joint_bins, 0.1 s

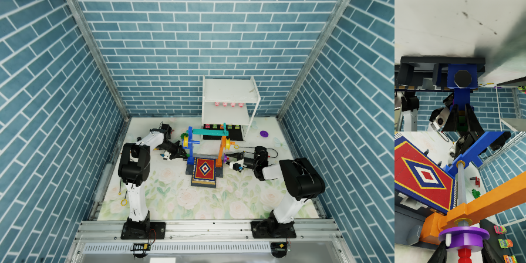R joints 7 102 31 43 -57 -74, 336 -120 83, 37 90 -25, 67 -7 74, 41. L joints -10 118 84 -53 47 -97, 362 115 71, -9 -72 -68, 100 -9 -4, 10. Camera -122 58 892, 63 -1 -78, -1 -100 0

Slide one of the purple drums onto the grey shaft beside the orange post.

130 129 128 130 130 130 0 128 128 128 128 128 128 0
